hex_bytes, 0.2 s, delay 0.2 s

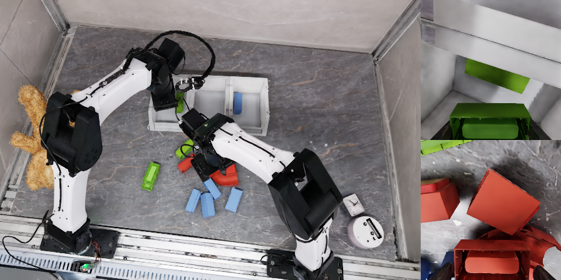R 33 833 270, 7 100 1, 85 -7 52, 78. L -127 805 489, -2 97 23, 21 23 -95, 63. Camera 878, 1 92 39, 100 -2 0

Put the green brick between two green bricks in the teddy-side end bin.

8007FC80C8008008002EF80280380C800800800587
